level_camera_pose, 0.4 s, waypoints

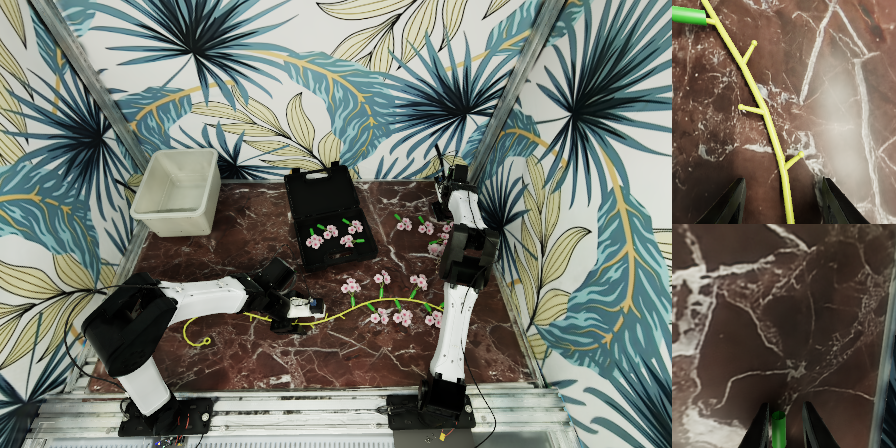R 388 861 687, 24 88 40, 94 -31 14, 25. L -79 865 314, 55 84 -5, -8 -1 -100, 55. Camera 880, 1 80 60, 100 -1 0
R597715422524588540594469514025 L480716328555584495492499400055

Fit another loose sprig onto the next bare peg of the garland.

R597716421526588540593466513025 L481716328554584495492499400056
